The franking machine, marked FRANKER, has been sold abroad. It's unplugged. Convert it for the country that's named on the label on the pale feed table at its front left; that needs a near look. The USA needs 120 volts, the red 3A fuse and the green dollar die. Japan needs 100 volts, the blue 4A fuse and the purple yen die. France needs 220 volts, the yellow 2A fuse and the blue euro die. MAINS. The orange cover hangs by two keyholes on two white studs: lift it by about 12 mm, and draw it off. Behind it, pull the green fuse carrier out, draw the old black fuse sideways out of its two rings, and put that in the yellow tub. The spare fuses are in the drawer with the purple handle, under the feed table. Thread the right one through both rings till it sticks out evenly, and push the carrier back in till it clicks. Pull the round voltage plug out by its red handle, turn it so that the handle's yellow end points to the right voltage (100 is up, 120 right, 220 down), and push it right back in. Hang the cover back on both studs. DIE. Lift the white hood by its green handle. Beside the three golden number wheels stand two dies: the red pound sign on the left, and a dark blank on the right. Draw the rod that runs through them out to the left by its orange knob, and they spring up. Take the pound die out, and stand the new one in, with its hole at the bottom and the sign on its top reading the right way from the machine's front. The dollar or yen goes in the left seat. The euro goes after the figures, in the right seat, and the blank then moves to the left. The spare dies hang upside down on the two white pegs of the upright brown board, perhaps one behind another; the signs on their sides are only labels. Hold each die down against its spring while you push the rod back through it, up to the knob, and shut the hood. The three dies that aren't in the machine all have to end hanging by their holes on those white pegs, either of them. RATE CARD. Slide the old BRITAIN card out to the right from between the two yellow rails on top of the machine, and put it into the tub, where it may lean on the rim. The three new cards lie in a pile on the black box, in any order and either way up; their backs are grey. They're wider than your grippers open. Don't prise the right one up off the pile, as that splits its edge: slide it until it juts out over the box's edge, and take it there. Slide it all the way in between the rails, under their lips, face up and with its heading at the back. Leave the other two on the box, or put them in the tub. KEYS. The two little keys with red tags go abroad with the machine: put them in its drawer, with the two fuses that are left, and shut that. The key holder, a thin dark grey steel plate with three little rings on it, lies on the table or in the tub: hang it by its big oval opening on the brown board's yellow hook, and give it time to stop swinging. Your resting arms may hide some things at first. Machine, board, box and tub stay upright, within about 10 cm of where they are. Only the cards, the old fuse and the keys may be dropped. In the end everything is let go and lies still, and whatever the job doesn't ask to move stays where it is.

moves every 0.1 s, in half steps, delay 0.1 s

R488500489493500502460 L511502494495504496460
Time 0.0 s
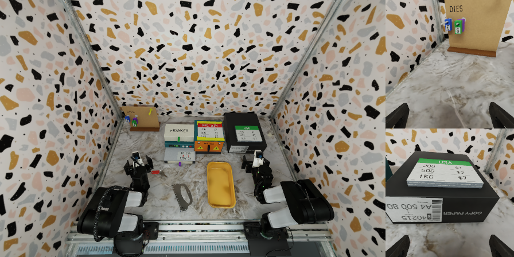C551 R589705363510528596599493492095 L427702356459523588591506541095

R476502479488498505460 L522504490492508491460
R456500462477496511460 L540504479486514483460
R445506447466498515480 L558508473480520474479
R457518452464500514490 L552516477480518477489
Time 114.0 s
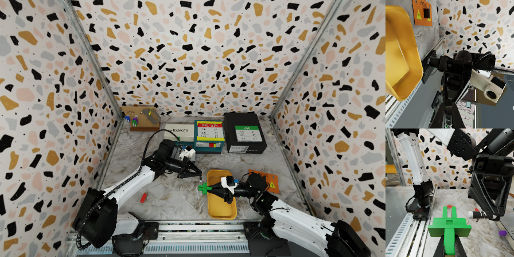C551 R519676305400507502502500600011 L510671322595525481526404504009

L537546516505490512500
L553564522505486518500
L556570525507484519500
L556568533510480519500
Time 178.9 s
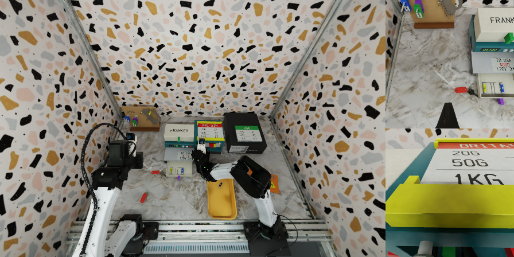C551 R513708384498530595600502501027 L438667341498571570600498504000

R502490483
R501486469
R501482456
R504478450
R501468453505502504500
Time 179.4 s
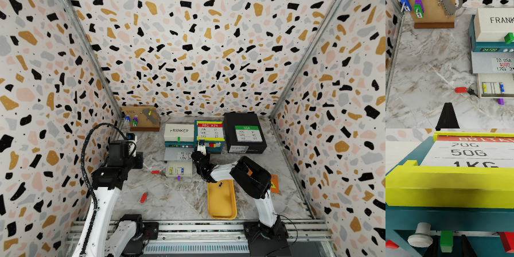C551 R514710381499532595600500501027 L438667341498571570600498504000

R502462462506504505500
R506466468506504505500
R508472470505504504500
R508474470505504504500
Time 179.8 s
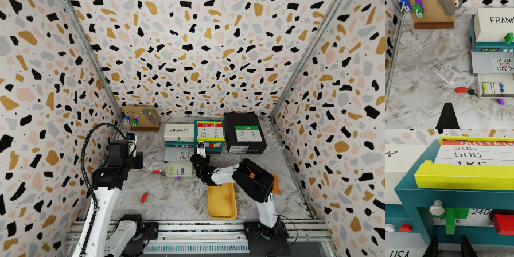C551 R513707377498531595600500502027 L438667341498571570600498504000

R506474468503504505500
R505474470503504505500
R505476476503504505500
R506478481505504504500
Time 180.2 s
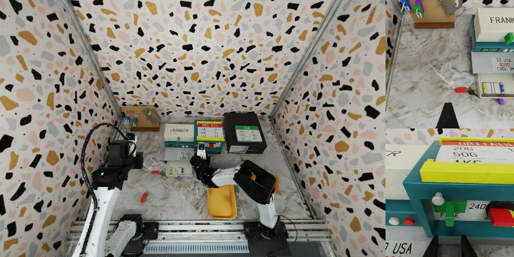C551 R513707374498531595600500502027 L438667341498571570600498504000

R508482485
R508482485
R506482487
R505482486
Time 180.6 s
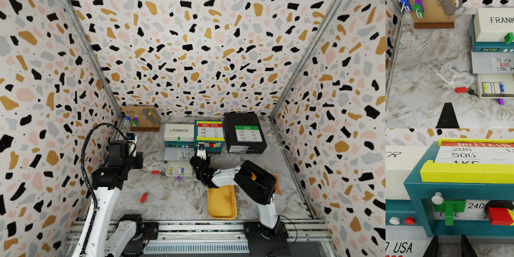C551 R514706374499531595600500501027 L438667341498571570600498504000

R504482490
R502484494
R501492498
hold
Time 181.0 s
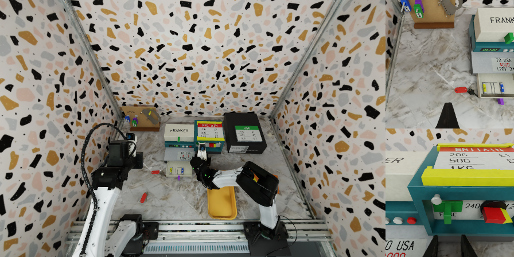C551 R514704372500529596600501500027 L438667341498571570600498504000

hold
hold
R512504495493500496507
R528506490487502491507
R555508482476504482500
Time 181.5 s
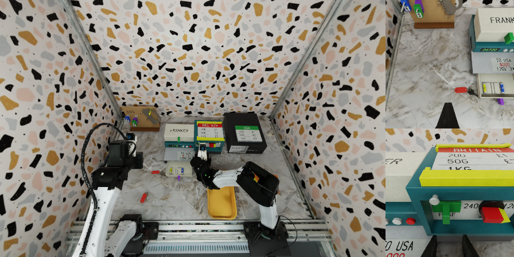C551 R515704372500530595600501499032 L438667341498571570600498504000

R576512476467506474500
R567518478470504477500
R575530478464504474500
R583542472456504472500
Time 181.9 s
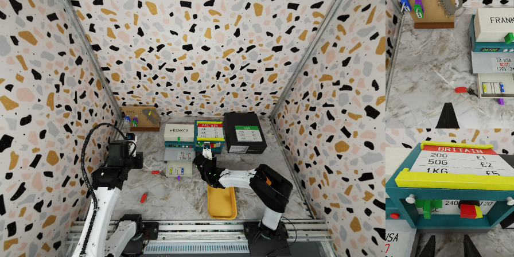C551 R523701369505538592600494497034 L438667341498571570600498504000

R572540475460504476500
R577534472456506477500
R581536468453506478500
R569532473458504482500
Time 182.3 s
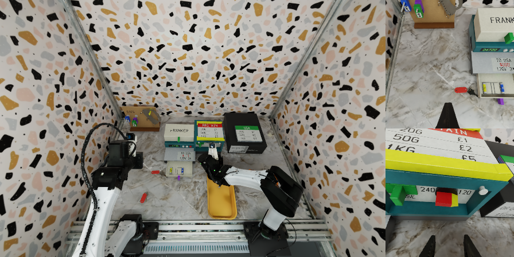C551 R534703365513552585598483495034 L438667341498571570600498504000

R573526471457506486500
R576522468452506488500
R562516475460504491500
R566514473457506494500
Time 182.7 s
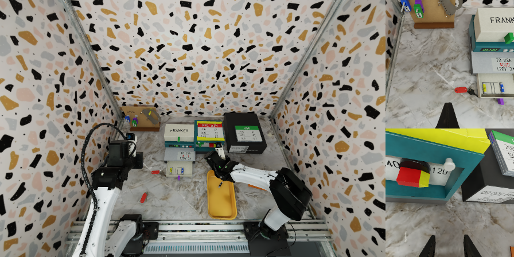C551 R545706361520565573597475495034 L438667341498571570600498504000

R570516468453506496500
R558514471459504496500
R563512467454506497500
R567514463450504499500
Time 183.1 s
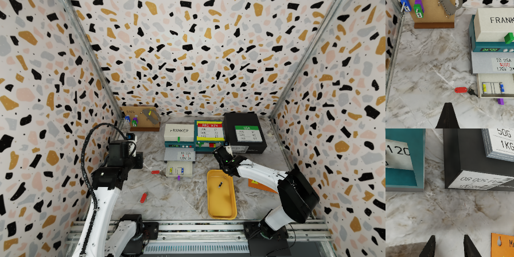C551 R556707359525576560596473494034 L438667341498571570600498504000

R556512469457504500500
R566512464455504503500
R565512459451504508500
R550508464458502506500
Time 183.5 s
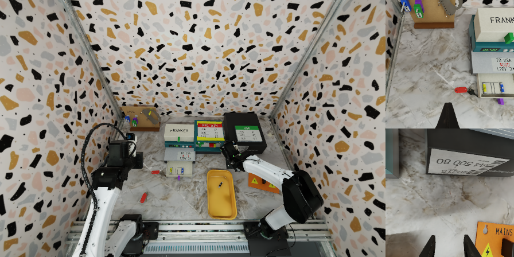C551 R566709355527586544596473493034 L438667341498571570600498504000

R558508463457504510500
R559510456451504513500
R547508461460502513500
R555506461457504516500
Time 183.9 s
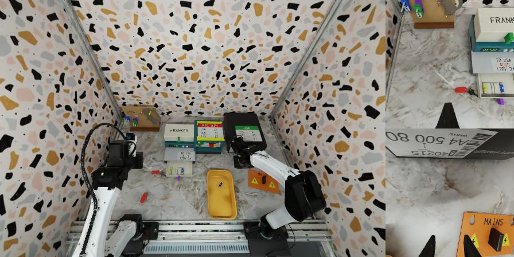C551 R576709352526593528597476490034 L438667341498571570600498504000

R556512454452504519500
R541508462459502517500
R551514457456506520500
R552520450451506526500
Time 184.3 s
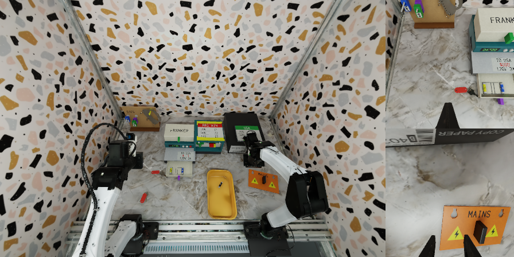C551 R586708350521597514597481486034 L438667341498571570600498504000

R538520456456504523500
R541516456459504525500
R530514457461502527500
R531512458462504528500
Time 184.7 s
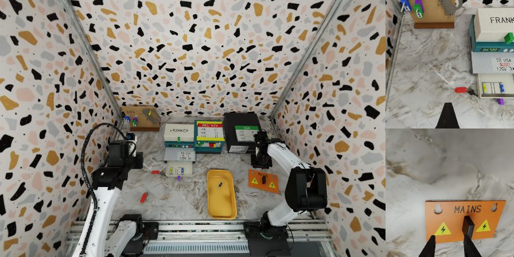C551 R595710347513599500597487482034 L438667341498571570600498504000

R522512463467504522500
R512510462470500522500
R507508464472500523500
R509508468473500522500
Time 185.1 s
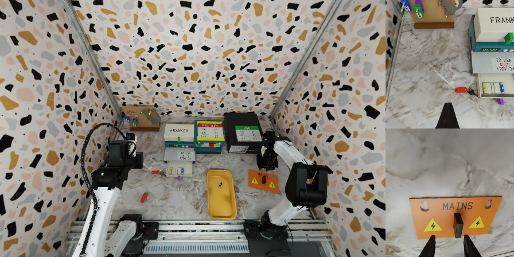C551 R601710345507599491597492479034 L438667341498571570600498504000

R512508468474502520500
R505508467474502520500
R504506469476502521500
R504506469476502521500
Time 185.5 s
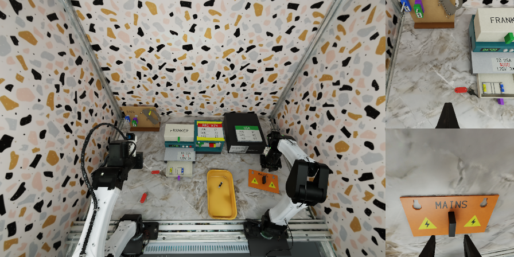C551 R605711344502599487597495476034 L438667341498571570600498504000

R504506469477502520500
R497506470479500518500
R491504474480498517500
R487504475481498515500
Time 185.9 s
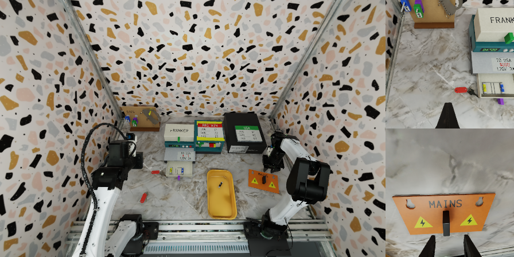C551 R607711343499599484597497474034 L438667341498571570600498504000

R487504478483498514500
R487504475483498514500
R489504477483498514500
R489504477484498512500
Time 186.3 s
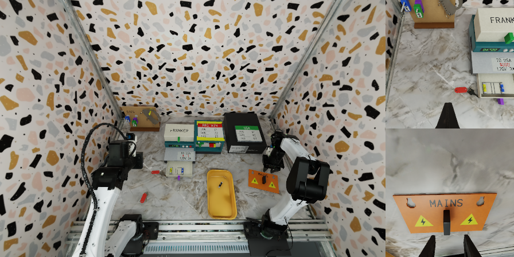C551 R607711342497598482597498475034 L438667341498571570600498504000

R490500481489500509500
R493498486493500505500
R497498492
hold
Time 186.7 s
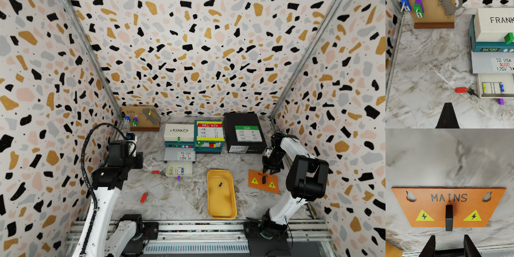C551 R606711340493597476597501475034 L438667341498571570600498504000

hold
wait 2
R501514498
R500526494
R498552487500502500500
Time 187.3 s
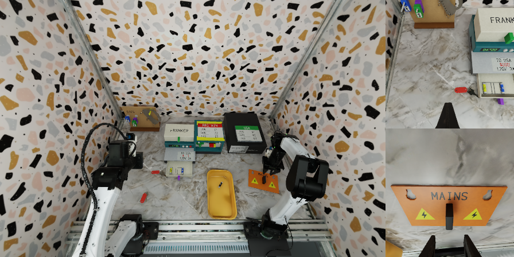C551 R605711340493597476597501475034 L438667341498571570600498504000

R494574479
R496574483
R498564493
R499542504506502500500
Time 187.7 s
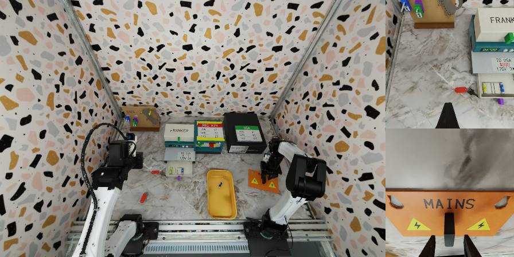C551 R605720336492596473597501475034 L438667341498571570600498504000

R500524506506502500500
R500516503503502500466
R498512499502502501466
R498512496500502500486
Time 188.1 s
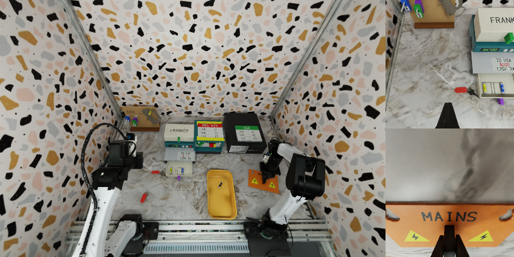C551 R605723337492597476597502475013 L438667341498571570600498504000

R498512496500502500490
R498512496500502500490
R498512496500502500490
R498492496
R498472496
R487434499504498495490
R476396503511494491490
R456360514521486482490
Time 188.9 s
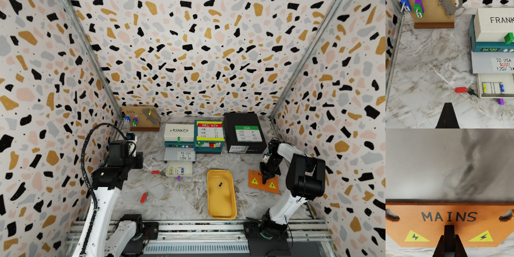C551 R604721336492597475597502475012 L438667341498571570600498504000

R441344522532478472490
R430354519533478468490
R434370514533480465490
R440390514535484466490
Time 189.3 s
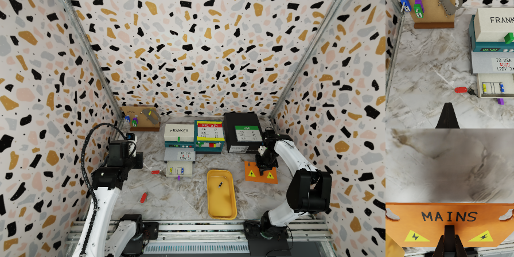C551 R593701341504600492599495488012 L438667341498571570600498504000

R443402519540488466490
R445410526548490470490
R445414532553490472490
R443418541561492476490
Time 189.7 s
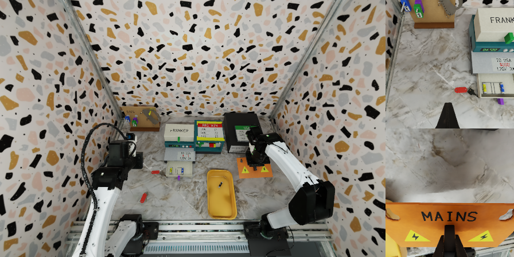C551 R581690342517598508599483500012 L438667341498571570600498504000

R439420548565492480490
R437426554568494485490
R436434555571496488490
R434442554573496495490
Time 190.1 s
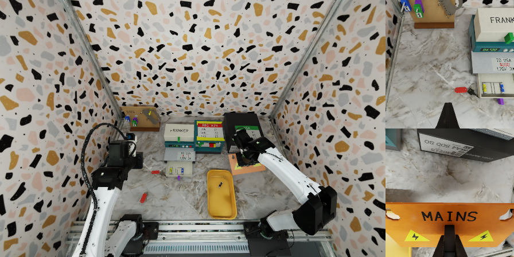C551 R569684345523592532596474506012 L438667341498571570600498504000

R431448554575498499490
R427450559577498506490
R422448562580500512490
R418454564581500517490
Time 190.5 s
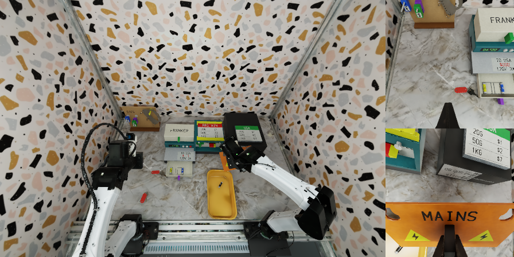C551 R558685348522581554595469507012 L438667341498571570600498504000

R414454563582500524490
R414462563580502530490
R411466563578502536490
R427460556567504532490
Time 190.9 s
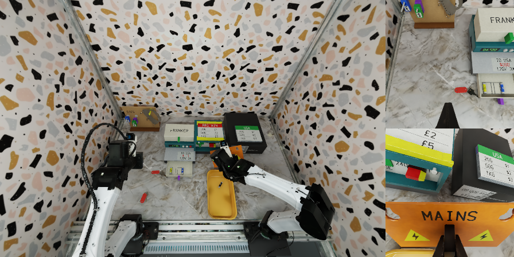C551 R546690353515565574596473505012 L438667341498571570600498504000

R430470553560504534490
R431476549559504536490
R429484544558504537490
R432486541553502536490
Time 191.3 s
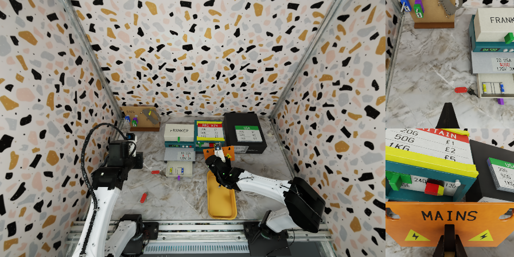C551 R538698358508552585598480503012 L438667341498571570600498504000

R438474541551504539490
R445460539548504539490
R451452534543504535490
R459450525539504531490
